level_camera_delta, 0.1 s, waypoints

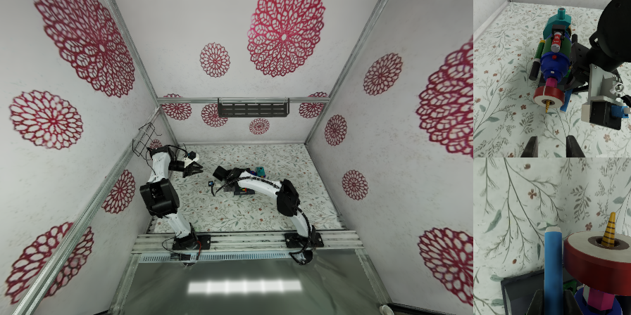R -58 770 437, -16 89 43, -6 -45 89, 14. L -206 637 454, 85 49 17, 19 1 -98, 23. Camera 878, 0 76 65, 100 0 0

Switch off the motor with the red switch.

R499496504501500501486 L500500501499500501499
